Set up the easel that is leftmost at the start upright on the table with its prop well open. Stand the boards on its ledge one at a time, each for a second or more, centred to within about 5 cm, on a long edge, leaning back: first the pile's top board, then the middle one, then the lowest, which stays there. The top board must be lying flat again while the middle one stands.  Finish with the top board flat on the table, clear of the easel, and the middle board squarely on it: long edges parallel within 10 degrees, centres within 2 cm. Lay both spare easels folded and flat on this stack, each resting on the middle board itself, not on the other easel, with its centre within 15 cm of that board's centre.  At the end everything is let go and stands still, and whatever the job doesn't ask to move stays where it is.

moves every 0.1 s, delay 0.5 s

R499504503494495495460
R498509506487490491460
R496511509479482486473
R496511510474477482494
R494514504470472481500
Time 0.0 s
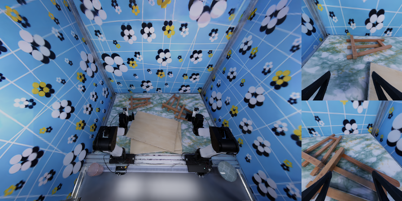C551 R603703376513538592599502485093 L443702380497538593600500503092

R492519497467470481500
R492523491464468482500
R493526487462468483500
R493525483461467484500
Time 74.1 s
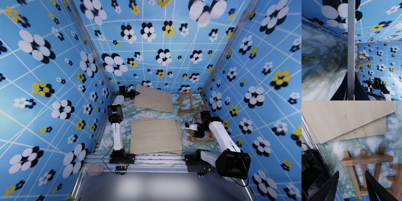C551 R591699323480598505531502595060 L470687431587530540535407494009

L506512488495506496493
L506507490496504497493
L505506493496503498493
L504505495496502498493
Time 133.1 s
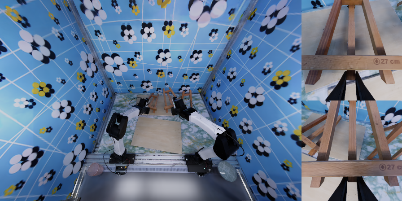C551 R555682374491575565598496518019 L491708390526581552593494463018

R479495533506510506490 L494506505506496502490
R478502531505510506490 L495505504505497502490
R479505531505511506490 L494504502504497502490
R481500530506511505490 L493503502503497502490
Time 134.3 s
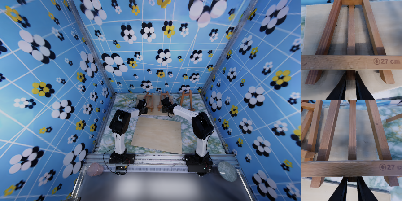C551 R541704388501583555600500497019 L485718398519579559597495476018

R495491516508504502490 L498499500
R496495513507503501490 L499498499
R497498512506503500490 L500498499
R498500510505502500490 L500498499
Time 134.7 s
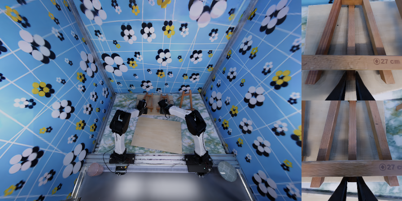C551 R538715390505586552600499491019 L484719398517578560597496477018

R499502508504502499490 L500498499
R500504507503502499490 L500498499
R500506505502501499490 L501498499
R500506504 L501498499
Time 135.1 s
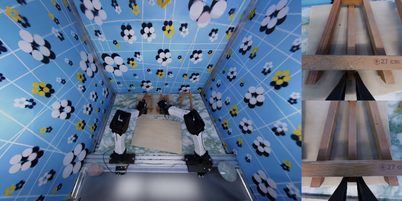C551 R537716391505585552599500489019 L483719398516578561598498478018

R501506503 L500498499
R501508503
R501507503 L500498499
R501507503 L501498499
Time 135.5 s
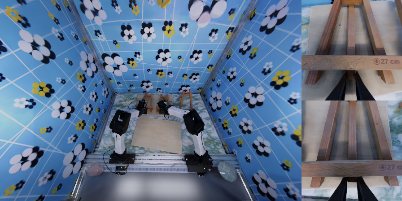C551 R537717391506585553599500489019 L483719398516578561598498478018

R501506502 L501498500
R501506502 L501498500
R501506502
R501506502
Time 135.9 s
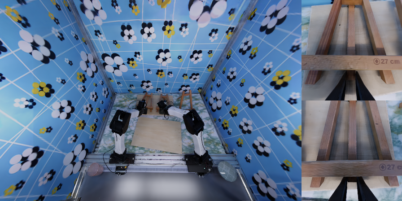C551 R537717392506584554599501489019 L483719398516578561598498478018

R501505501
R501504500
R501503499
R501503498
R501502498
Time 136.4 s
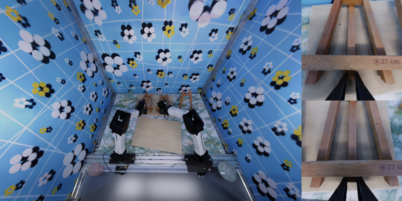C551 R536718392506584554599501488019 L483719398516578561598498478018

R501502498
R501502498
R501502498
R501502498
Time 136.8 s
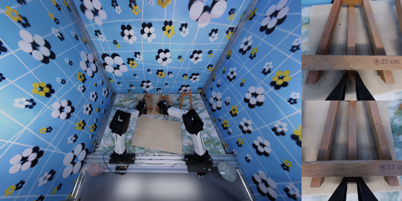C551 R536718393506583555599500488019 L483719398516578561598498478019

R501502498
R501502498
R501502498
hold
R497493505503500501530 L498501500499500501531
R494485511507501503530 L496504498498499502531
R494484510507501503525 L497503498498499501525
R493480512508501503500 L498501498
R493471508508501503500 L498491496
R492462505508501503500 L497482493
R492449501508501504500 L496471489
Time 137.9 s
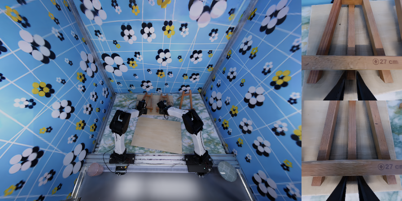C551 R537719392507584554599499488035 L482719397515578560598498478034

R492436499509501504500 L496466486
R499426493508492503513 L491471479495501495512
R506424487507482501513 L487478473490502489512
R517434475504469497507 L481490465484504481507
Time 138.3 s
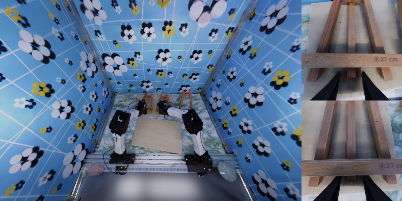C551 R537720392508584553599498488047 L482718396515579559598498478047

R524449465500458493500 L477500458478505475500
R532467461497453491500 L478512450474506471500
R533476461495450491500 L483518446471507468500
R533485459494449493500 L489519444471507465500
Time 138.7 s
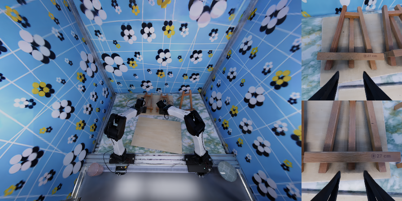C551 R536711388507585553600497491056 L481704393518577561597496478055

R532490457493448494500 L493515444471507464500
R534499453492449495500 L497515444473507463500
R535506451492449495500 L500516445473508462500
R537515448493451495500 L503521449474507464500
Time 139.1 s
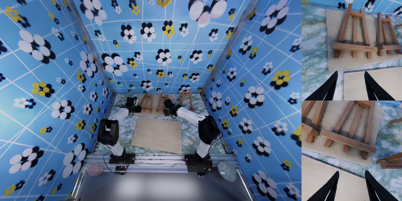C551 R546700376495588548596491526060 L470699386535579551594471481059

R538520448494452495500 L505522453475507465500
R534521450495456497500 L507516462481505470500
R529518455496459500500 L508511471486503474500
R518514465498466502500 L509505480492502482500
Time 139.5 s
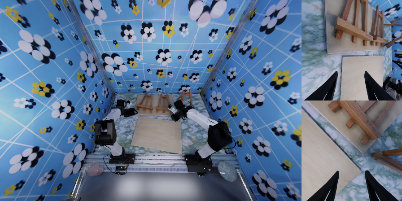C551 R560702362486594530575491565060 L462700374559574533580440491059

R511511473500473504500 L509503485494502487500
R502502486503481505500 L509503488495502490500
R498496496505488505500 L507505489494501492500
R495491504506493505500 L506506490494501492500
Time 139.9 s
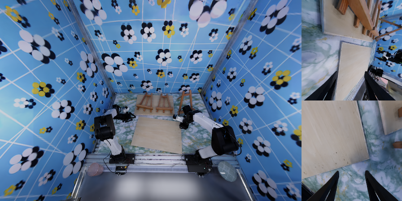C551 R575712345484598509543499590060 L459706364578561517561421504059

R495490505506496505500 L506507490494500493500
R495490505506498505500 L505506491494500494500
R495490505506498505500 L503503494496500496500
R496492504505499504500 L501501498
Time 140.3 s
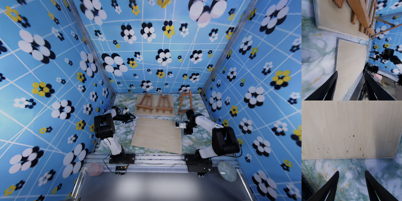C551 R580718335484599497521506598060 L460705362582555516555417504059

R498496503503500502500
hold
hold
hold
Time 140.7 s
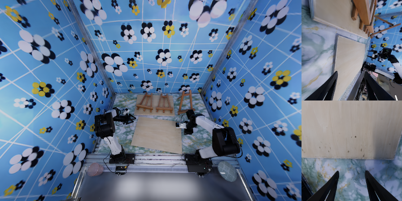C551 R579717335482598499517504598060 L461706360585551513551414507059

hold
hold
hold
hold
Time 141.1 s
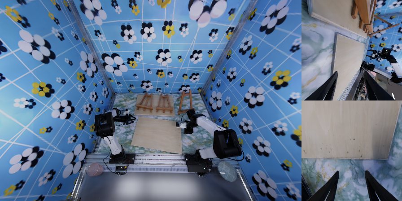C551 R579715336480598502516502599060 L461707359586550512549413508059

R499510500 L500513502499500508500
R498519501500502500500 L501526503498500515500
R498523501 L503532503497500521500
R498522503 L505533501496500525500
R497517505 L503525503497499524500
R497513505 L500518505499498522500
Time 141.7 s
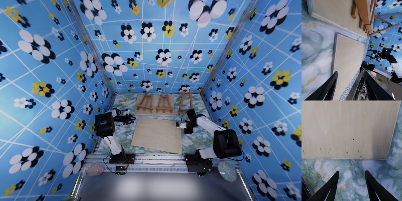C551 R578716336480598502516501599060 L461707360586550512549413508059

R496511503 L498512506501497516500
R495511502 L499510505502497511500
R492511501 L501509503502497508500
R488511502499500501500 L505508502502498506500
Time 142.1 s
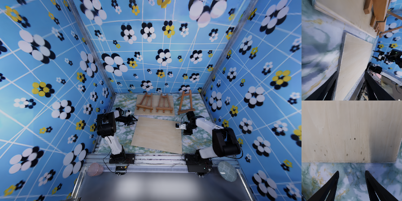C551 R579721336480598503518501598060 L464715359577563508562422511059

R484507503499499503500 L513503500502499502500
R483504504500499505500 L520502495500500499500
R479500506501498508500 L524498490498501496500
R473498509503498511500 L526495487496502493500
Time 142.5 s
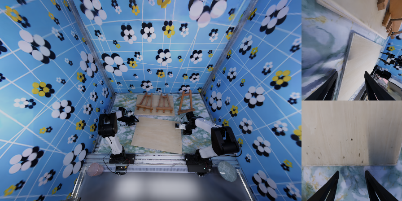C551 R578723337480598504519500598060 L465719359569572506571431512059

R474498507502498511500 L528488487496503492500
R474498507502498511500 L529481487497504490500
R474498507502498511500 L528471487498504487500
R474498507502498511500 L527460488498504482500
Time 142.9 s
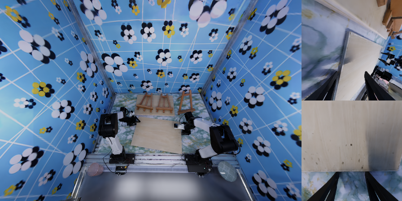C551 R576725338479598505518499598060 L468720359569572508571430511059

R474498507502498511500 L526453488499503478500
R474498507502498511500 L525447488499503475500
R474498507502498511500 L525447491499504472500
R474497508502498511500 L526447495500505471500
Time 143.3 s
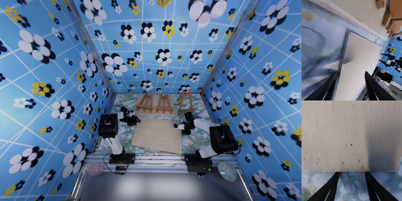C551 R576725337479598504518499598060 L468720359568572509572431512060

R474497508502498511500 L528455502499507474500
R474498508502497511500 L531464506499508478500
R475497508502497511500 L532472510497509481500
R475497507502495511500 L533475510497510483500
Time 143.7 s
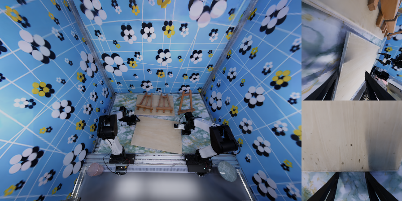C551 R576725337479598504518499598060 L468716359570570509569429512060

R475497506502495511500 L531483505498509482500
R475498506502494510500 L527491499498507481500
R479499504501495508500 L522500492497505481500
R483500502501495506500 L519503492498503482500
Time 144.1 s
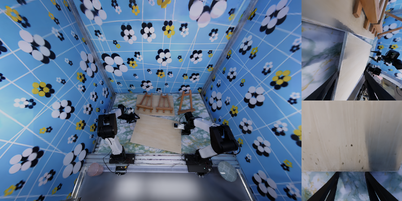C551 R576725338479598505521500598060 L469709363578563508562422510060

R487500500500495504500 L512499495500502485500
R490499499499496503500 L507500496502501489500
R492499498499496501500 L504503497502501492500
R493498498499496501500 L500503498502501495500
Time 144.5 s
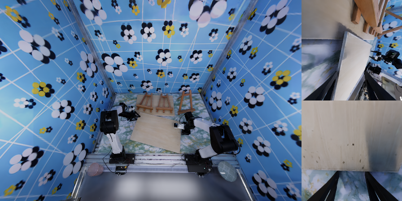C551 R576725338479598505522500598060 L469711368579561504561421507060

R494497499499496501500 L498503500502501497500
R495496499499496501500 L496502501502501498500
R496495499499497501500 L495501502
R497495499499497500500 L493500503
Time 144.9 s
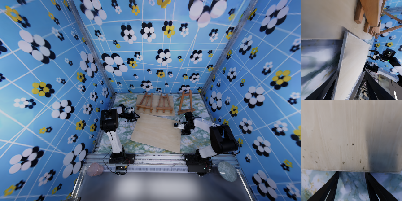C551 R576725338479598505522500598060 L469713368583556504555417508060

R498494500 L492500505503500499500
R499493501 L493500504
R498493502 L495499503
R498493502 L498499503
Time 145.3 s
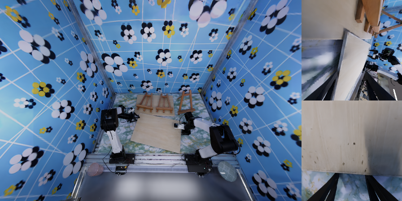C551 R576725337479598504521501598060 L468714367585553504553415506060

R498494503 L500498502
R498494503 L501498501
R498495503 L501499501
R497495503 L501499502
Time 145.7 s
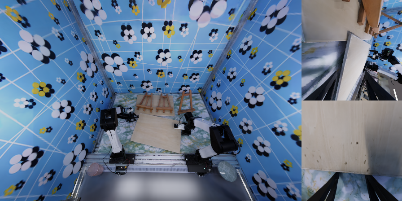C551 R576725336479598503521502598060 L465715368585552505552415505060

R498496503 L500499502
R499497501 L500499501
hold
hold
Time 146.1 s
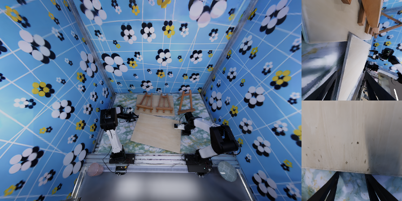C551 R576724336479598502520502598060 L465715368585552505552415505060

hold
hold
hold
R496503499500504499500 L498506499
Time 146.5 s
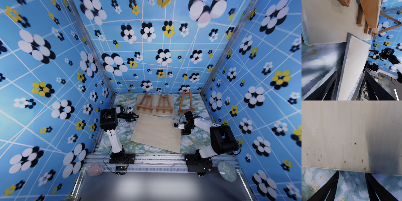C551 R576723337479598503519501598060 L465715369585552505552415504060

R494506498500507499500 L496511499500499499500
R495508498500507500500 L498514498
R498510499500506500500 L500513498
R499511500501504500500 L506511497
R497511500501503500500 L509510498
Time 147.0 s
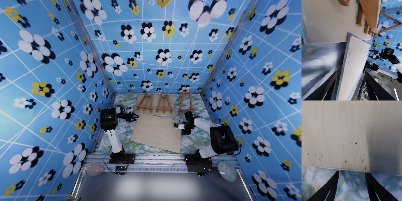C551 R576723337479598503519501598060 L465715369585552505552414504060

R496510500 L512508497
R494508501500502501500 L514506496
R494507502500501502500 L517503494499500501500
R494506502501501503500 L517501492
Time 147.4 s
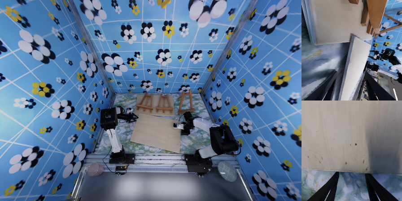C551 R574724337479598504523501597060 L464718368586551505551414505060

R491505504501500504500 L516495491500501503500
R488504504502500506500 L515490491501502502500
R489504504501500506500 L516482490504502499500
R490504504501500505500 L516475490507503496500
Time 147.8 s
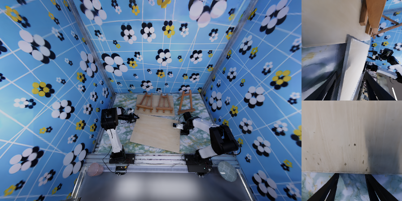C551 R573724337479598505524500597060 L467718368588547507547412504060

R491505503501501505500 L519466491510503491500
R491505503501501505500 L524460491511504487500
R491505503501501505500 L530452490508504485490
R491505503501501505500 L533444490505503483490
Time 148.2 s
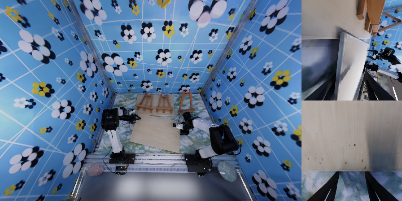C551 R573724337478597505523500597060 L471718366587548506548412502060

R491505503501501504500 L527451493502502485494
R491505503501501504500 L521449494501501487489
R492505503501501504500 L517448495499501488489
R492505503501501504500 L517450494499502490494
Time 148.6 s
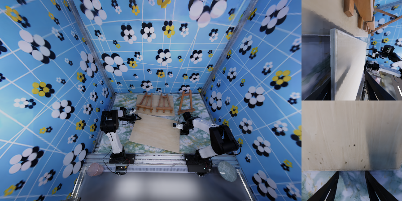C551 R573724338478597506523500597060 L474713364588546508547412494058

R494504502500501503500 L517451494499502491487
R496504500500501502500 L516454494500502492487
R501503497499502500500 L511469496499501495481
R506502495497502498500 L506482498500500498488
